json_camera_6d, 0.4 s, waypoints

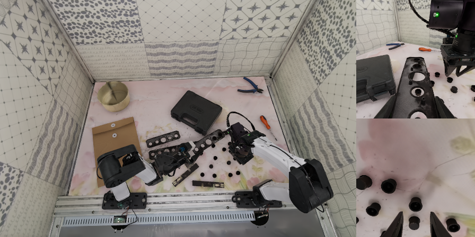R 290 188 966, 8 42 90, 58 72 -39, 35. L 88 136 907, 83 -45 34, 56 73 -40, 49. Camera 977, -2 -51 -86
{"right": {"position": [0.290, 0.188, 0.966], "rotation": [0.813, -0.551, 0.189, 0.577, 0.720, -0.386], "gripper": 0.035}, "left": {"position": [0.088, 0.136, 0.907], "rotation": [0.070, -0.518, -0.852, 0.558, 0.728, -0.397], "gripper": 0.049}}

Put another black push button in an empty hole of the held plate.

{"right": {"position": [0.289, 0.195, 0.987], "rotation": [0.808, -0.550, 0.212, 0.582, 0.690, -0.429], "gripper": 0.036}, "left": {"position": [0.088, 0.136, 0.907], "rotation": [0.071, -0.520, -0.851, 0.562, 0.726, -0.397], "gripper": 0.025}}
